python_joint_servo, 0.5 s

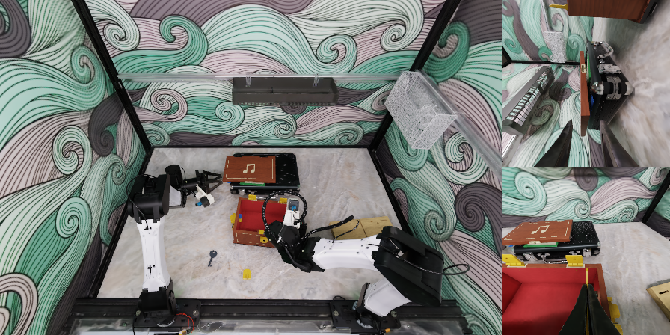R joints 60 91 36 12 58 38, 292 -89 120, 94 -10 -34, -11 -99 0, 3. L joints 5 138 69 56 78 100, 479 182 75, 28 -96 -4, -4 3 -100, 38. Camera -139 40 871, 65 1 -76, 0 -100 0
right.servo_j([1.041, 1.581, 0.634, 0.202, 1.021, 0.662])
right.gripper.move(0.003)
left.servo_j([0.089, 2.409, 1.207, 0.977, 1.369, 1.751])
left.gripper.move(0.038)

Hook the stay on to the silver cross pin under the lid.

right.servo_j([1.123, 1.835, 0.441, 1.280, 1.251, 0.115])
right.gripper.move(0.000)
left.servo_j([0.083, 2.414, 1.216, 0.990, 1.358, 1.741])
left.gripper.move(0.039)
